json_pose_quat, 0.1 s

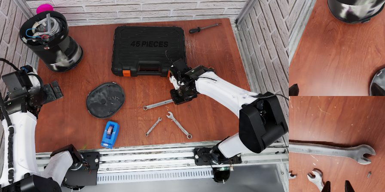R 249 -156 64, 0 7 -100, 30 -95 -7, 18. L 268 404 165, 53 18 -83, 34 -94 1, 94. Camera -21 19 856, 35 -2 -94, -4 -100 1
{"right": {"position": [0.249, -0.156, 0.064], "rotation": [0.037, -0.988, -0.152, -0.005], "gripper": 0.018}, "left": {"position": [0.268, 0.404, 0.165], "rotation": [0.046, -0.941, -0.166, -0.291], "gripper": 0.094}}

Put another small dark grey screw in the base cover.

{"right": {"position": [0.235, -0.219, 0.052], "rotation": [0.002, -0.997, -0.083, 0.005], "gripper": 0.019}, "left": {"position": [0.269, 0.404, 0.165]}}
